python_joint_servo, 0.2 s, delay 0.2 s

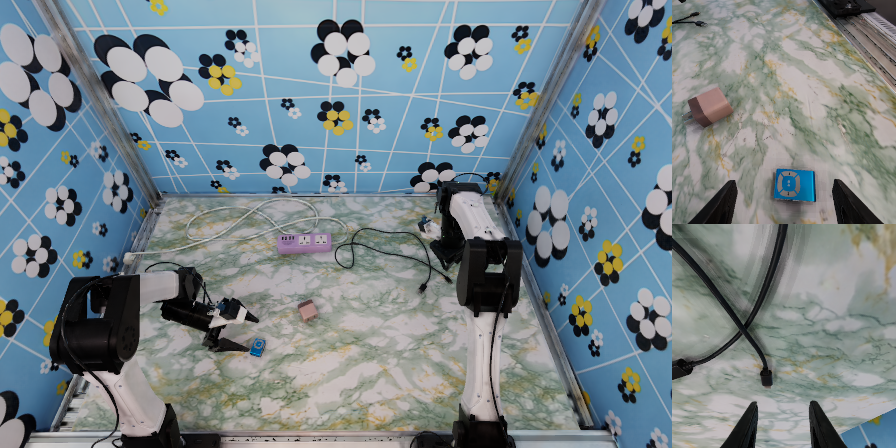R joints -2 138 123 -80 10 -36, 442 -349 54, -12 -17 -98, 56 -82 7, 35. L joints 2 104 51 -53 58 113, 236 172 63, -13 -85 -51, -98 17 -3, 68. Camera -123 -45 893, 64 1 -77, 1 -100 -1
right.servo_j([-0.041, 2.412, 2.140, -1.404, 0.172, -0.621])
right.gripper.move(0.035)
left.servo_j([0.042, 1.823, 0.885, -0.931, 1.017, 1.968])
left.gripper.move(0.068)

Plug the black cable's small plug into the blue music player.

right.servo_j([-0.031, 2.480, 2.216, -1.524, 0.182, -0.637])
right.gripper.move(0.034)
left.servo_j([0.026, 1.861, 0.902, -1.001, 1.019, 2.017])
left.gripper.move(0.066)
